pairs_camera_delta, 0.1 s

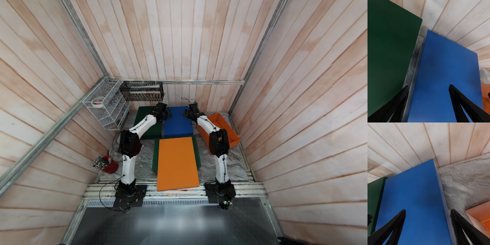R 47 -71 988, -23 -15 96, 92 30 26, 86. L -159 -57 978, 11 -5 99, 90 -42 -12, 73. Camera 874, 0 -64 -77

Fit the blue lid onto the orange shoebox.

R: position x=-7 y=+8 z=+8 rotation rx=+0.1 ry=-0.1 rz=-0.1 grip=+1 | L: position x=+4 y=+6 z=+9 rotation rx=+0.0 ry=+0.1 rz=+0.1
